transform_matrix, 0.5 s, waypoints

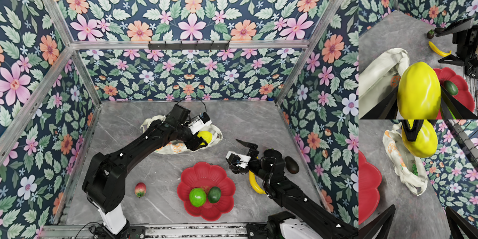R 295 -173 159, 79 54 -31, 56 -41 72, 94. L 331 -33 199, 19 -73 -66, -92 -37 14, 63. Camera -115 69 882, 63 -1 -78, -2 -100 0
right matrix: -0.256 0.563 0.786 0.295 0.738 -0.412 0.535 -0.173 0.625 0.717 -0.310 0.159; gripper: 0.094
left matrix: 0.346 -0.919 0.192 0.331 -0.580 -0.370 -0.726 -0.033 0.738 0.140 -0.660 0.199; gripper: 0.063

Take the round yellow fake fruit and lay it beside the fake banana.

right matrix: -0.880 0.233 0.413 0.311 0.437 0.057 0.898 -0.101 0.186 0.971 -0.152 0.203; gripper: 0.095
left matrix: 0.351 -0.918 0.187 0.331 -0.580 -0.370 -0.726 -0.033 0.735 0.146 -0.662 0.199; gripper: 0.058
